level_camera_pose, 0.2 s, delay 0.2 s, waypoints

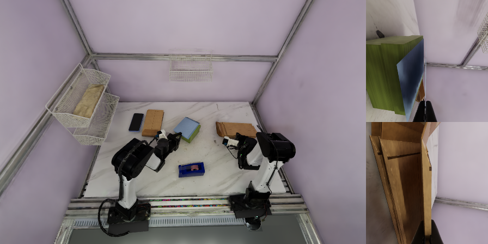R 382 820 537, 2 30 95, 2 -95 30, 5. L 2 769 500, 54 14 83, 8 -99 12, 1. Camera 875, 2 79 61, 100 -3 0
R595705384502530595502405530005 L500692375554514583508401512001

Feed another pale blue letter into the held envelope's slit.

R595705384502532595502405532000 L500692375554516583508401514000
